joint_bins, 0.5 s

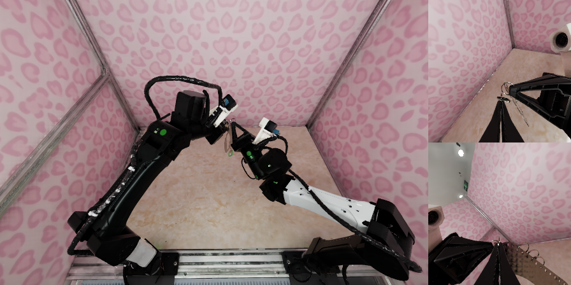R joints 45 85 56 47 17 43, 363 -12 397, 84 44 31, 51 -48 -72, 2. L joints -34 92 110 -45 8 25, 366 28 408, 65 -61 -46, -76 -57 -31, 2. Camera -49 60 800, 64 0 -77, -1 -100 -1

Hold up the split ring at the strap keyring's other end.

128 128 127 128 127 129 0 129 128 128 128 129 129 0
